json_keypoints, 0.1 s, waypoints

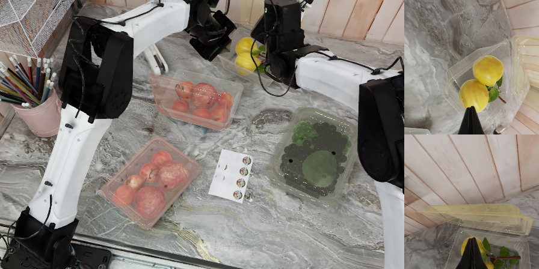R 588 -38 161, 93 7 -35, -10 -89 -44, 0. L 555 69 90, 43 -37 -82, 57 -59 57, 0. Camera -111 6 720, 53 10 -84, 19 -98 1
{"right": {"points": [475.8, -46.4, 203.1, 588.8, -29.4, 165.0, 586.7, -47.3, 156.2]}, "left": {"points": [502.9, 114.3, 188.8, 560.7, 63.4, 96.2, 549.3, 75.3, 84.7]}}

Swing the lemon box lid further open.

{"right": {"points": [487.2, -49.8, 199.7, 599.5, -32.4, 159.9, 597.5, -50.4, 151.3]}, "left": {"points": [514.3, 106.7, 178.5, 572.5, 55.6, 86.2, 561.0, 67.2, 74.7]}}
